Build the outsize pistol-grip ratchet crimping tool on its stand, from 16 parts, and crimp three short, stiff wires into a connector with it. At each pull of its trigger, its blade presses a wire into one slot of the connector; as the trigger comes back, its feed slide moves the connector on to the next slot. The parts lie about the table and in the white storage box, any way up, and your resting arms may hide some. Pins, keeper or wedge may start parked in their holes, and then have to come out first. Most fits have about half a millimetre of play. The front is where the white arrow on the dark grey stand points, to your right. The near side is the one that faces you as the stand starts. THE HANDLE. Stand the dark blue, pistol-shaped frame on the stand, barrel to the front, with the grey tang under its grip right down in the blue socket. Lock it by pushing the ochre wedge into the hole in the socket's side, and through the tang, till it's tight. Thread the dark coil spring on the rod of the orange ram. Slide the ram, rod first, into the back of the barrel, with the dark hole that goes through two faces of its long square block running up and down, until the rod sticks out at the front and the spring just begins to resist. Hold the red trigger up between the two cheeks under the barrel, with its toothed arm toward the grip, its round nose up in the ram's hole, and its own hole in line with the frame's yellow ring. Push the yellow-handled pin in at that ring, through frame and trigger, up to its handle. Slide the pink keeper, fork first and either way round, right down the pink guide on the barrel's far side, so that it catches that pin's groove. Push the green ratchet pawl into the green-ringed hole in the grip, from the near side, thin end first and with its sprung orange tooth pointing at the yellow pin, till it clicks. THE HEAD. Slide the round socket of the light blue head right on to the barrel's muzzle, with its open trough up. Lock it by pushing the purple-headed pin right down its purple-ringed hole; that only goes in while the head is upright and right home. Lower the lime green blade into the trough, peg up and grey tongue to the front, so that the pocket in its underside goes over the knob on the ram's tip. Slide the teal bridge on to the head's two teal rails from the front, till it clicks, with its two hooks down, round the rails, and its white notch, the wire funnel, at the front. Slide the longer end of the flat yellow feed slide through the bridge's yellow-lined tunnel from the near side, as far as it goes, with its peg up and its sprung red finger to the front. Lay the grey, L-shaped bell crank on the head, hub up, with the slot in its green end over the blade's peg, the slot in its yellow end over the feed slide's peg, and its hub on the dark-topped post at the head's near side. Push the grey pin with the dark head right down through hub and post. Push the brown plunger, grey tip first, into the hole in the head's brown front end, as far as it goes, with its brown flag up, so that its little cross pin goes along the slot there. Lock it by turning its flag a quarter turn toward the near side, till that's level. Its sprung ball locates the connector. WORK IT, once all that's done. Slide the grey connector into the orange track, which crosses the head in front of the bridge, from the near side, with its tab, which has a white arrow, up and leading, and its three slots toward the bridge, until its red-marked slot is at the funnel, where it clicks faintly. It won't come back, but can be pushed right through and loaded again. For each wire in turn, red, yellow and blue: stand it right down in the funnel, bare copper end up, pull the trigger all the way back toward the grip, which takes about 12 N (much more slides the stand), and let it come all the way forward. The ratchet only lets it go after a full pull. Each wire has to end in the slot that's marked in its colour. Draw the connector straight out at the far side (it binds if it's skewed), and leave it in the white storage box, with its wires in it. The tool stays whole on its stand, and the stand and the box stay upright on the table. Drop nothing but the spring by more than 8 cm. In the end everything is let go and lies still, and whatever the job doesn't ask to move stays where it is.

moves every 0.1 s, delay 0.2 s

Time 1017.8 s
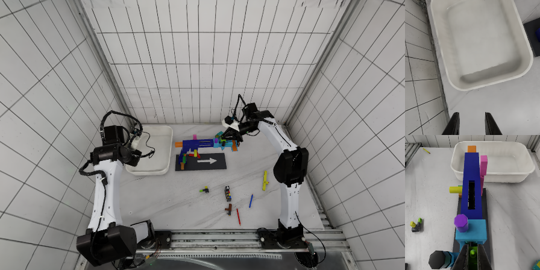C549 R525667389414551496495499600008 L421659355490584553594525478022

R498493495500499504492
R498494495500499504492
R498494495499499504492
R499493495499499503492
R499493495
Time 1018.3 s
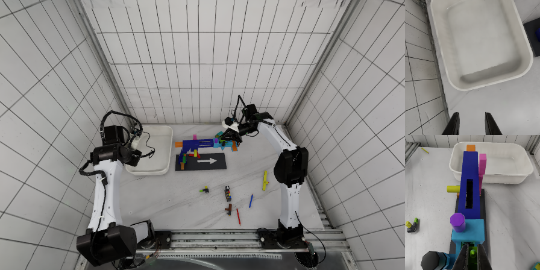C549 R525668390413549497494497600008 L421659355490584553594525478022

R499493495
R499493495
R500493495
R500494495
R499494495
R499494496
R500495497
